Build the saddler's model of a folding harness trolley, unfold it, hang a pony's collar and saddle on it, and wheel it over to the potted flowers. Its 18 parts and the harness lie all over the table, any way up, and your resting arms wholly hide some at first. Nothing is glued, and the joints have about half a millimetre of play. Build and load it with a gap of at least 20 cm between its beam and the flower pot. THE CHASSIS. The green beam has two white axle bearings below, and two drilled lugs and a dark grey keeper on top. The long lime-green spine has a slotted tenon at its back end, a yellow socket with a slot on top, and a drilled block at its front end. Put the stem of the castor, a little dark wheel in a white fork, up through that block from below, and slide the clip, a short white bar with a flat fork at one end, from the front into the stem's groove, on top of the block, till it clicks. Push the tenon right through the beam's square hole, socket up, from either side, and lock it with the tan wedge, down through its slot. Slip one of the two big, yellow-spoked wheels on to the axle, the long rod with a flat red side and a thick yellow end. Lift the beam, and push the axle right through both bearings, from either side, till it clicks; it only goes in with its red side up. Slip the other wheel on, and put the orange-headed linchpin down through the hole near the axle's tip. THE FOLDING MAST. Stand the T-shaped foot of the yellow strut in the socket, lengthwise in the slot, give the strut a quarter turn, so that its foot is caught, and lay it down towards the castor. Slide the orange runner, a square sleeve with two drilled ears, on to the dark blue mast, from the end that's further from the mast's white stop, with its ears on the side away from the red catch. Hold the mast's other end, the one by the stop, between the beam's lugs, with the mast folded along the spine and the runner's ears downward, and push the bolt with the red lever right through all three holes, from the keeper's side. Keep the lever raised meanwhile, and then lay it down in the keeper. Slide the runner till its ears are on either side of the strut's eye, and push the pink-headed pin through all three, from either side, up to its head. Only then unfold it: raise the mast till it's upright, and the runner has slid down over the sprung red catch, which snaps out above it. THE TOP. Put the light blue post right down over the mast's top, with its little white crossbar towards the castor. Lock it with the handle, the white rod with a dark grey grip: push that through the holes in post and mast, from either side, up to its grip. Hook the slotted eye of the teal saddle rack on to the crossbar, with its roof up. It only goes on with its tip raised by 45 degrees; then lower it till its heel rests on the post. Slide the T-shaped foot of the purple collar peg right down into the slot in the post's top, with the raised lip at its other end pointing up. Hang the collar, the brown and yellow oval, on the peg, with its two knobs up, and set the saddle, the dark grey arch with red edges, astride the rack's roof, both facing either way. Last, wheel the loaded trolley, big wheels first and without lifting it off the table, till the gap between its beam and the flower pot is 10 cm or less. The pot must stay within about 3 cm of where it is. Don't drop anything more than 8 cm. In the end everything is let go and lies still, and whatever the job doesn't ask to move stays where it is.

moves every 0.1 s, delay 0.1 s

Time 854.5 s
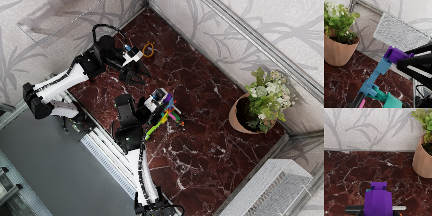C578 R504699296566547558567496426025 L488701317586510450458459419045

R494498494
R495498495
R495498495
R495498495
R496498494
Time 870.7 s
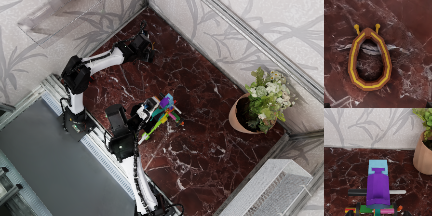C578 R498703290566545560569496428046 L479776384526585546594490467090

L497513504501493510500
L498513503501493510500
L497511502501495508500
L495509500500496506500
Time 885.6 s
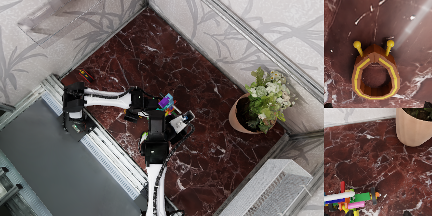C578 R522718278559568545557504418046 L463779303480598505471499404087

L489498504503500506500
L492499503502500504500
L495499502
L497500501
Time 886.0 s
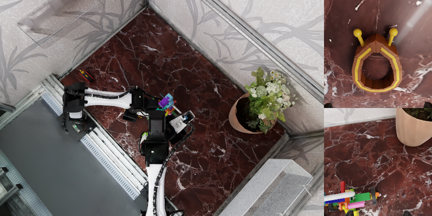C578 R522718278559568545557504418046 L460779304475597507471500404087

hold
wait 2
L499506501500499500500
L497510502
L496516502500498501500
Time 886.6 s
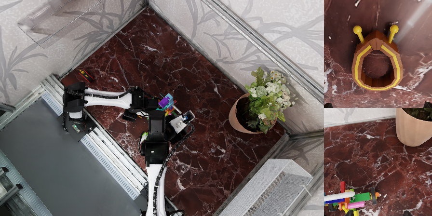C578 R522718278559568545557504418046 L460779304475596508471500404087

L496519501
L498520502
L499520502499498499500
L500519503
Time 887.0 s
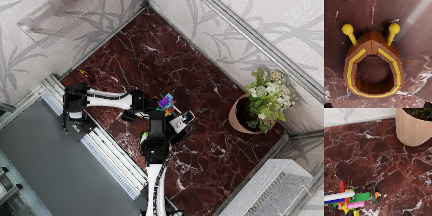C578 R522718278559568545557504418046 L457783304472596508472500404087

L501518503
L501515502
L501513501
L501513501
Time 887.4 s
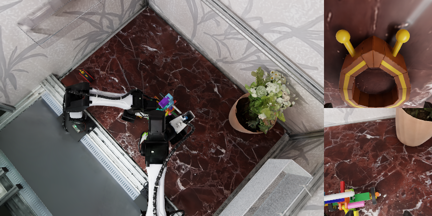C578 R522718278559568545557504418046 L457787304472596507473500404087

L500513501
L499513502
L500512502
L501509502
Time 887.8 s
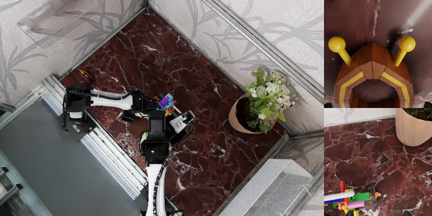C578 R522718278559568545557504418046 L456790304473596507473500404087

L501507501
L501505501
L500505501
L499505501
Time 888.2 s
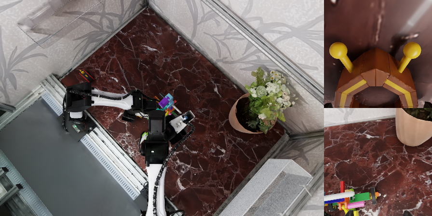C578 R522718278559568545557504418046 L456791305473596507473500404087

L499505501
L500504500
L501502500
hold
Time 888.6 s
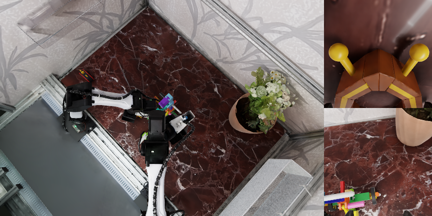C578 R522718278559568545557504418046 L456792305473596507474500403087

hold
L500500500501501500460
L499500500501501500460
L499500500501500500460
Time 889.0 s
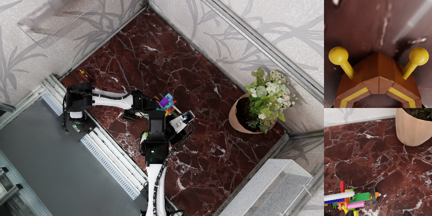C578 R522718278559568545557504418046 L456792305474596507474500403068

L499500499500500500460
L499500499500500500460
L499500499500500500460
hold
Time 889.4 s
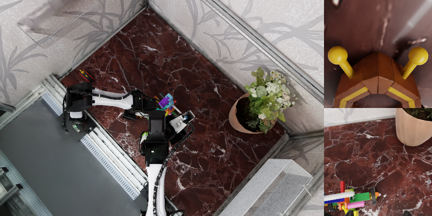C578 R522718278559568545557504418046 L456792305474596507474500403067

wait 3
R502495493499502503500 L500496500
R504491487498503505500 L500493500
R512497479499505509500 L501490500
R518505473500506513500 L500487500
R518511472500506514500 L501486500
